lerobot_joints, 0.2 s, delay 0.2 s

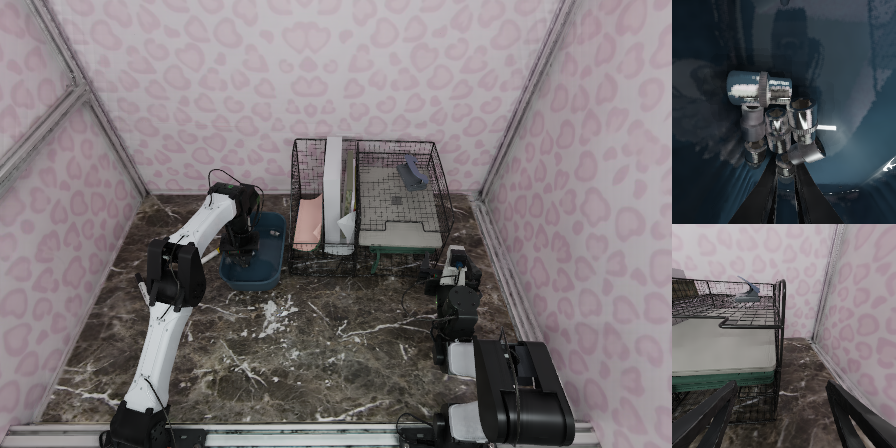R joints -4 80 12 66 6 -2, 369 -344 162, 99 -16 -4, -15 -99 5, 88. L joints -14 149 138 -85 0 -19, 459 190 17, -12 2 -99, 9 -100 -3, 17. Camera -127 -62 879, 65 -1 -76, -1 -100 1
{"right_j1.pos": -3.5, "right_j2.pos": 80.0, "right_j3.pos": 12.5, "right_j4.pos": 65.9, "right_j5.pos": 6.3, "right_j6.pos": -2.5, "right_grip.pos": 100, "left_j1.pos": -14.5, "left_j2.pos": 148.7, "left_j3.pos": 138.0, "left_j4.pos": -85.1, "left_j5.pos": -0.1, "left_j6.pos": -19.4, "left_grip.pos": 20}

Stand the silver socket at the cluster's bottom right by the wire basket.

{"right_j1.pos": -3.5, "right_j2.pos": 80.0, "right_j3.pos": 12.5, "right_j4.pos": 65.9, "right_j5.pos": 6.3, "right_j6.pos": -2.5, "right_grip.pos": 100, "left_j1.pos": -15.5, "left_j2.pos": 138.6, "left_j3.pos": 126.0, "left_j4.pos": -72.9, "left_j5.pos": -2.4, "left_j6.pos": -19.2, "left_grip.pos": 0}
